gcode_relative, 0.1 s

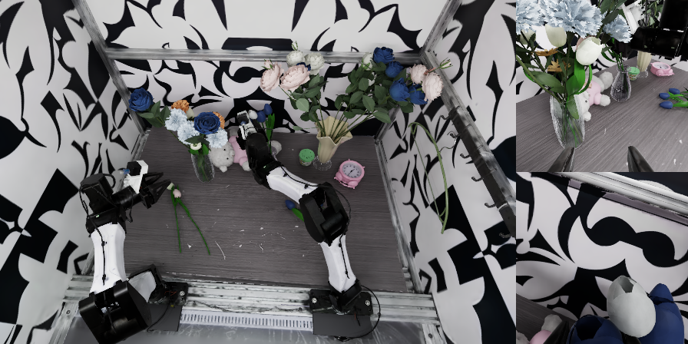R 543 27 278, 98 21 -2, 20 -93 30, 35. L 287 281 277, 72 -67 -18, -67 -74 3, 38. Camera -164 -40 997, 56 3 -83, 5 -100 0

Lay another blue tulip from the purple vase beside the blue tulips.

T1 G91 G1 X0.0 Y0.0 Z0.0 A0.1 B-0.2 C0.0 S30.4
T2 G91 G1 X0.0 Y0.0 Z0.0 A0.0 B0.0 C0.0 S38.1
